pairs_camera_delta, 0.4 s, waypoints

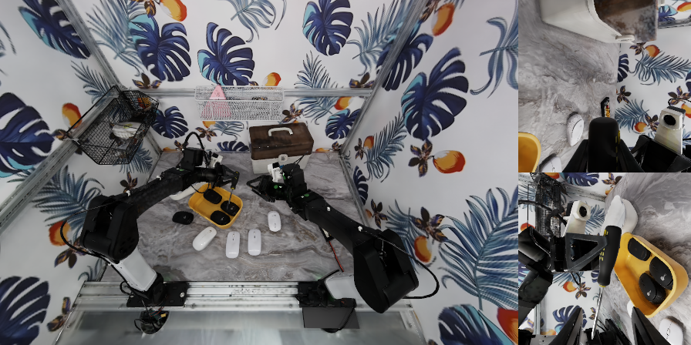R -26 55 690, -86 -8 50, 38 55 75, 45. L -108 19 759, 86 8 51, 45 -60 -66, 28. Camera 796, 0 -63 -78

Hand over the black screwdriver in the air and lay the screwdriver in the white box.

R: position x=-68 y=+54 z=-1 rotation rx=+7.3 ry=+9.8 rz=-38.8 grip=-5 | L: position x=-119 y=+15 z=+18 rotation rx=+13.2 ry=-8.6 rz=+36.9 grip=-28
